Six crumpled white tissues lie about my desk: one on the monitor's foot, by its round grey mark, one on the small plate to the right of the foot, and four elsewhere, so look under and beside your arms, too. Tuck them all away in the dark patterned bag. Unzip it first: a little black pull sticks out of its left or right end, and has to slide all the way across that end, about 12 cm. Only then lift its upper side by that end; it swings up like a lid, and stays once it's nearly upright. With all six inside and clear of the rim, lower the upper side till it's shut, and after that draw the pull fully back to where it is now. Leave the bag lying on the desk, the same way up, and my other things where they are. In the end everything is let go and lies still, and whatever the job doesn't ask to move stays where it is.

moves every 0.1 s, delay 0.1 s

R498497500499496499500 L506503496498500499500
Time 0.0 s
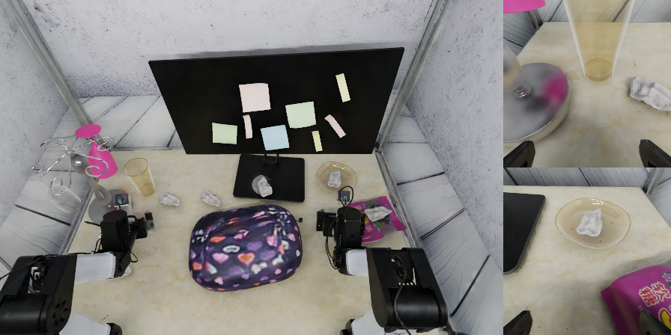C549 R565701377514550586599494487089 L400701375476548584597510522087

R496493500498493497500 L512507492496501498500
R490486499496484494500 L527511483491502495500
R487476500495477492500 L537513475486502493500
R483471501493468490495 L540503473482503491495
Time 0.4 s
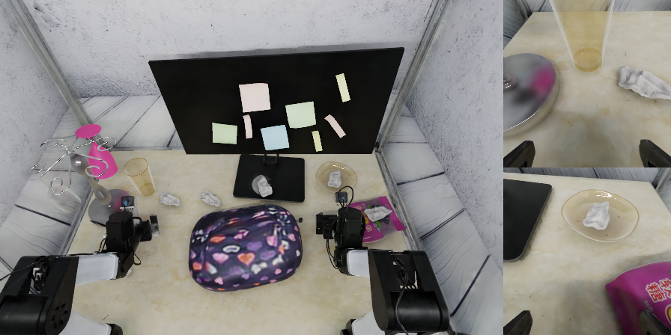C549 R563702375509554584599491495089 L407703372481554582598508517087

R478474500490461489495 L537496474478503491495
R475486494486456489494 L524483488478494490494
R472495487484453490494 L517476497478486488494
R471499482483452492494 L512481505483473490500
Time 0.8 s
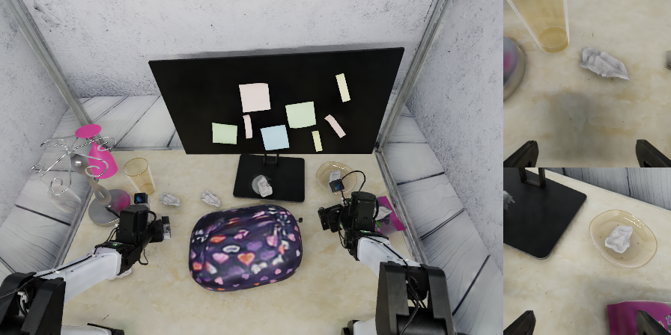C549 R560693377488560579594482528082 L419699369490568573599501513080

R470502480482451493494 L508491508486462494500
R471505478482450494494 L506508513488454498500
R471504475482450495494 L502511520490450501500
R472502471483450496494 L499511526494450504500
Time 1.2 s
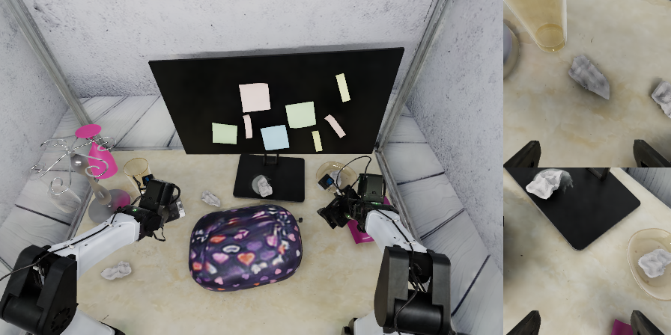C549 R555691376464572559571480568074 L428695377477578558591497541077

R473500469483451497494 L499509527497452506500
R473499467484453499494 L497509519499458507500
R473499466484455500494 L495508512499464508500
R471498465485461501494 L490505502499473509500
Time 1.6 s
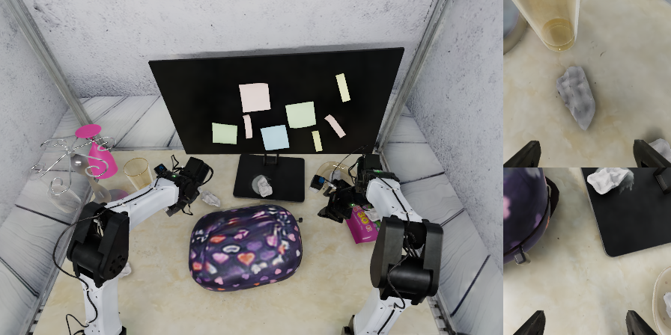C549 R551691373451582530533486593065 L434699391455579542567499574077

R472497467486466502494 L489501498499479509500
R477496470487475503494 L488499492498487508500
R482496475489481503494 L489497491498492507500
R488497479491489503494 L490497491498495506500
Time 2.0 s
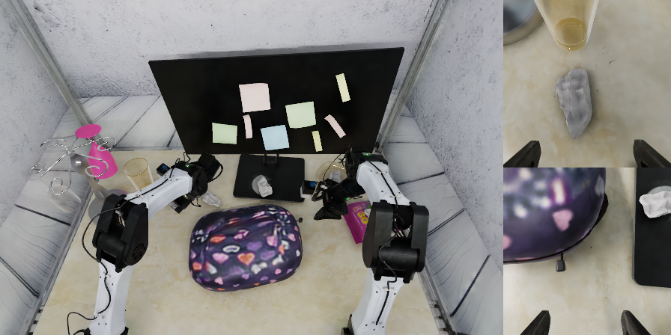C549 R545691369446584507503493600057 L434701394447578533552499586077

R492497483493493502494 L492497494498497506500
R494497486494496502494 L493497496499498506500
R495497489494497502494 L493497497499499506500
R495497490494498502494 L494498497499499505500
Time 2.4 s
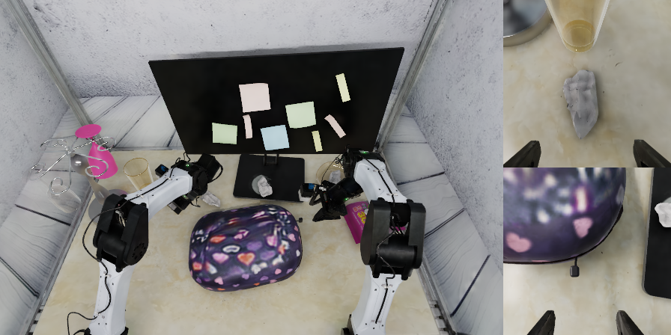C549 R544691367445584502496496600049 L433700393444577531549501587077

R495497491495498502494 L497499497499500503500
R496498491495499502494 L499500498
R497498493496499502494
R498498496498500502494
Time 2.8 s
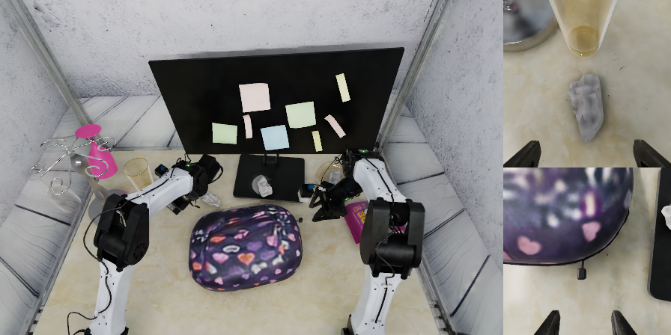C549 R544690365445584498495499600041 L431700392441575530549503587077

R498499499499500501494
R498499500500501501495
hold
hold
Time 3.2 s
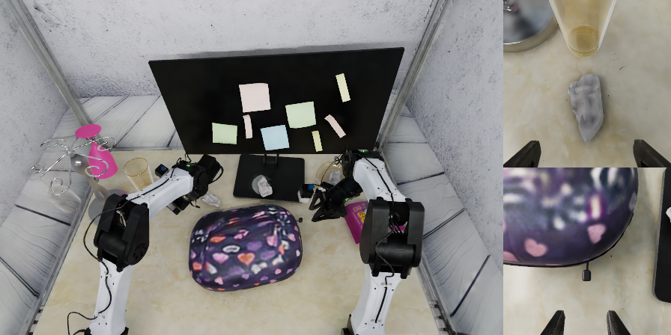C549 R543690364445583496494501600034 L431700392441575530549503587077

hold
hold
hold
R495508501
R489515501
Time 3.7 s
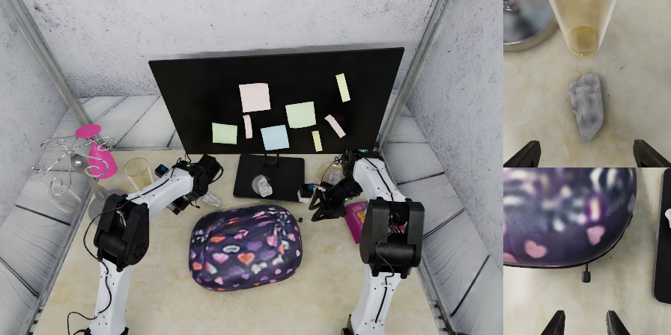C549 R543690364444583497494500600034 L431700392441575530549503587077

R486521500
R485521501
R487519503
R489518504502502500500
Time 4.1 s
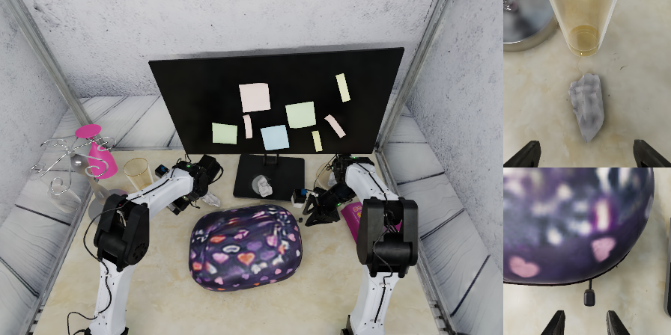C549 R538696363444583495493502600034 L431700392441575530549503587077

R493513504502502500495
R497508504502502500495
R499504504501502500494
R500502502501502500494
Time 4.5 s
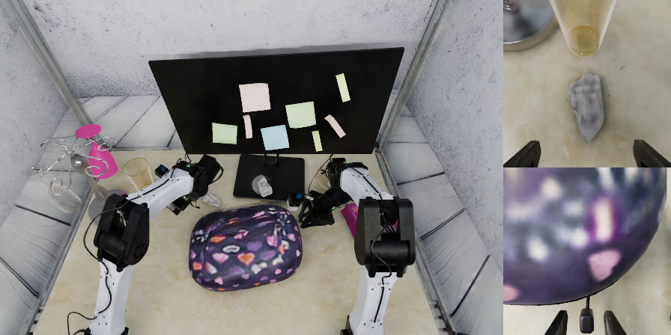C549 R536699363444583496494501600029 L431700392441575530549503587077

R500502501500501500494
R500502500500501500494
R500501500500501500494
R500501499500501500494
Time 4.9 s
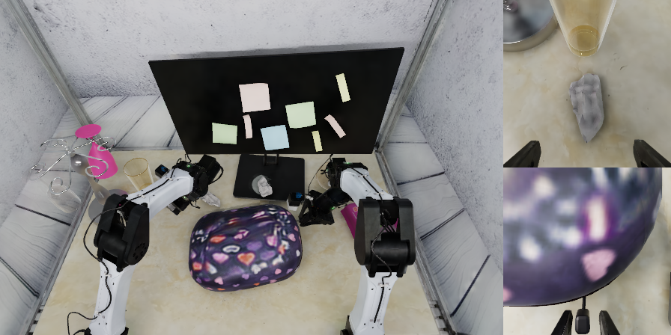C549 R536699364444583497495500600022 L431700392441575530549503587077

R500500499500500500494
R500499500500500500494
R500498501500500500495
R500498501500500500495
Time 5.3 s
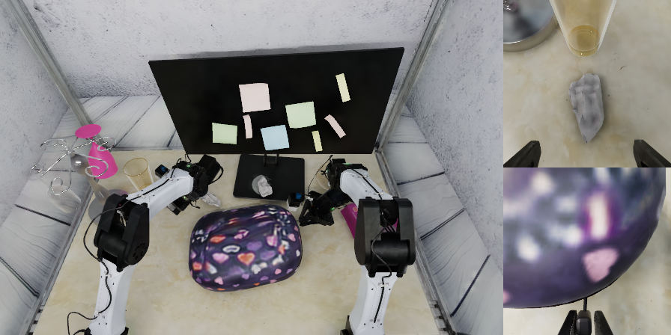C549 R536700364444583497496501600012 L431700392441575530549503587077

R500498501500500500495
R500498501501500500495
R500498501501500500495
R501499492501500500495 L494507504500500501500
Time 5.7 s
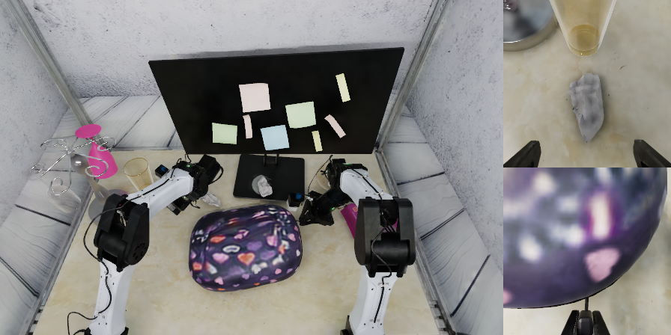C549 R536700364444583497496501600009 L432700392442575530549503587077

R501499483500500500507 L489515507
R501499473 L484523510
R502499468 L480529513500500502500
R502499467 L479530515
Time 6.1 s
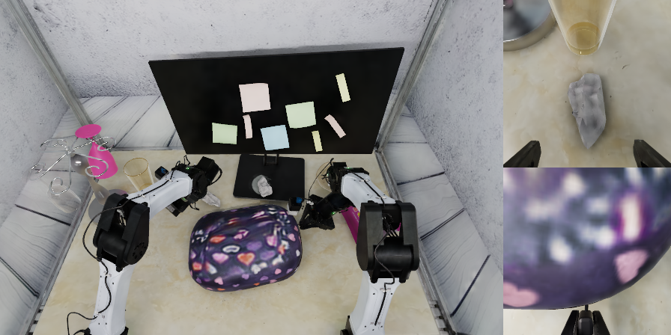C549 R536700359444583497495500600010 L429704393442575531550503587077

R502500467 L482532515
R502499467 L489528512
R503500466 L493522508
R503499466 L497516506500501501495
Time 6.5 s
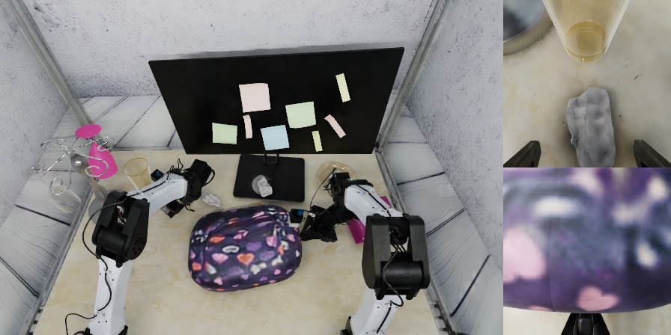C549 R536700349444583497495500600010 L424710396441575530549504587077

R503500466 L497514504499501501495
R503500466 L497513502499500501494
R503500466 L496513501498500501494
R503499469 L496513500498499502494
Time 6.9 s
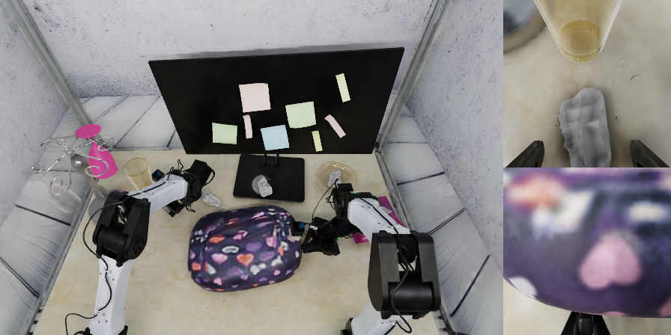C549 R536700340444583497495500600010 L425711397441575532550502586070

R504499472 L496512500498499502494
R504500475 L496512500498499502494
R503500476 L496511500498499501494
R503500476 L496508501499499501494
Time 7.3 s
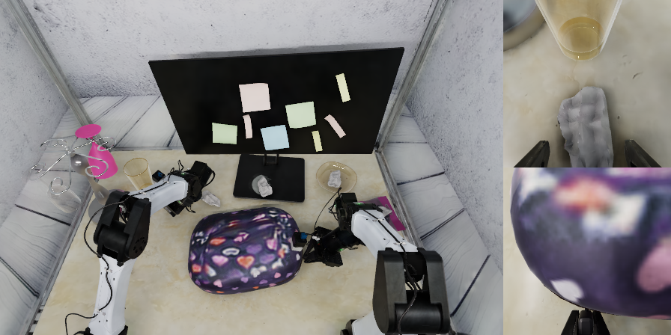C549 R536700333444583498496500600010 L424713397441575531550504586061

R503500475 L497503502500500501494
R503500480 L499499502501500500494
R503500485 L500498502501500500494
R502500494499498500526 L500498501500500501494
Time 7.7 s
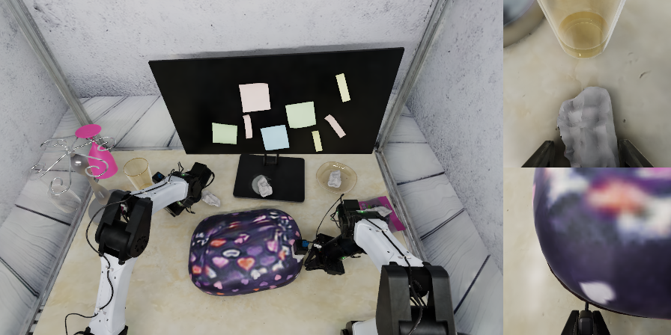C549 R536700328444583498497500600010 L424715397441575530550505587052

R502499499499498500526 L500498501500500501494
R502499500500499500515 L500498501500500501494
R502500501 L500498501500500500494
R502500501 L500499501500500500494
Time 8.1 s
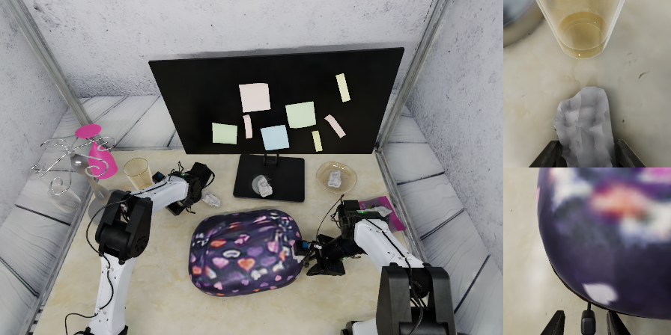C549 R536700327444583498496500600034 L424714397441575530550504587043

R502500501 L500499501500500500494
R502500501 L500499500500500500494
R502500501 L499500500500500501495
R502500501 L499500499500500501495
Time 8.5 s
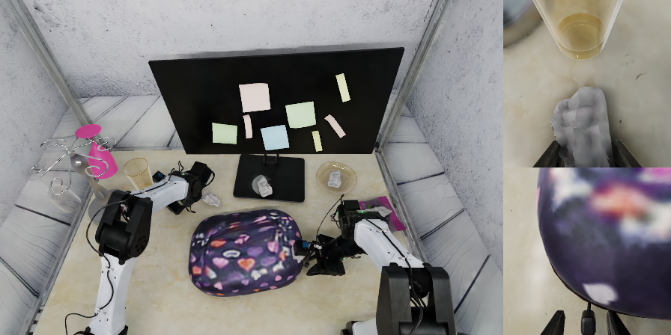C549 R536700327444583498496500600034 L424714397441575531550504587040

R502500501 L499500499500500501507
hold
hold
hold
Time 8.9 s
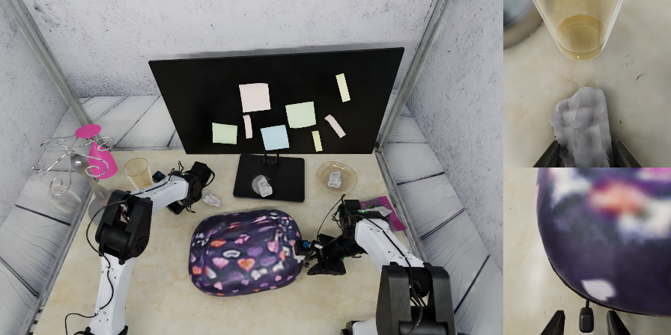C549 R537700327444583498495499600034 L424714397440574531550504587040

hold
hold
R508497500 L502494497
R515493500 L505486495
R520490501497503501500 L510468489501504499500
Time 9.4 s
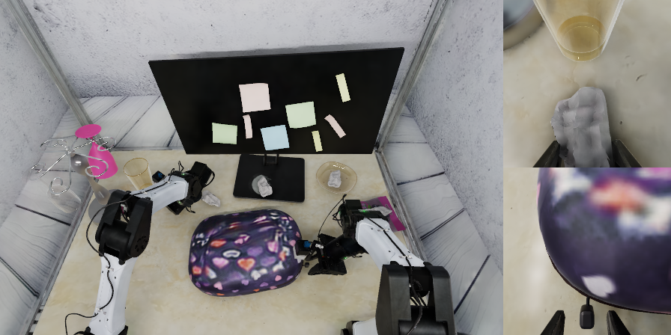C549 R538699328444583498496500600034 L423714397440574530550505587040

R520489500494506503500 L514450485503507498500
R516490498486513507500 L517426480506510496500
R512489498481519510500 L518409478508513495500
R506487499476524514540 L514404476508515494500
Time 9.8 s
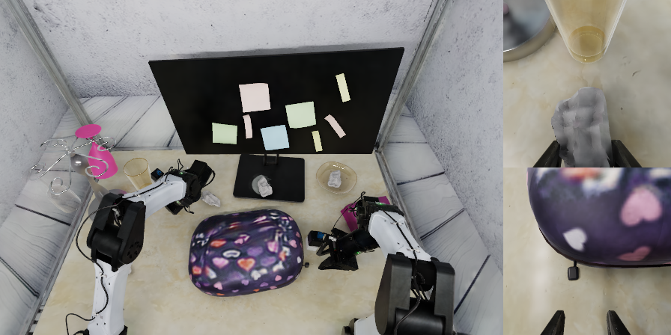C549 R545696330441581499506505600034 L426703392442574534555504584040

R502485500472528517540 L510410473507515493500
R498484501470531519530 L507418470505516493500
R496484502468533520510 L506423469505516492500
R493485504467533520505 L505424468506517491500
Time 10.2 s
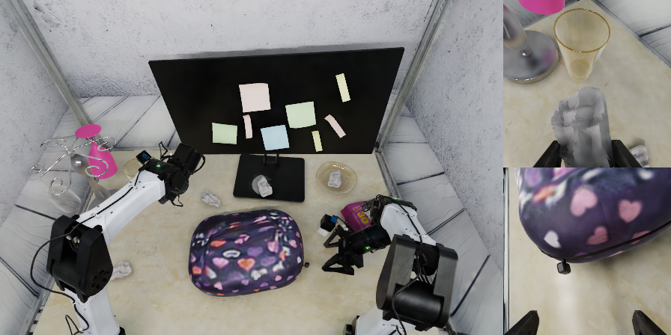C549 R548692333429571499530531590080 L427673386451572549565493576040

R491486507466534520500 L504422467507517490500
R488490511465533520500 L501420468509517489500
R487492514464533521500 L498416470510517487500
R486495515463532522500 L490417471511516486500
